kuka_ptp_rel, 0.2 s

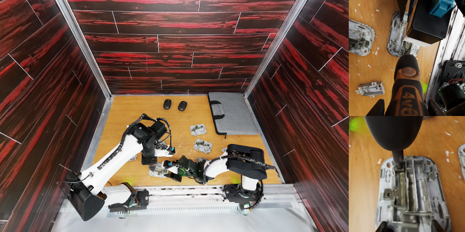R joints 71 107 36 38 -2 -2, 129 104 16, 21 79 -58, 97 -26 0, 46. L joints -42 73 71 -87 1 45, 145 176 178, -1 0 -100, -100 -5 1, 43. Camera -109 90 862, 60 -5 -80, -7 -100 1

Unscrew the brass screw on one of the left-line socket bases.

R: PTP_REL {A1 -0.08, A2 0.00, A3 0.01, A4 0.01, A5 -0.19, A6 -0.18}
R: GRIP(45.5)
L: PTP_REL {A1 -0.47, A2 0.20, A3 0.12, A4 -0.20, A5 -0.64, A6 -23.94}
L: GRIP(0.0)
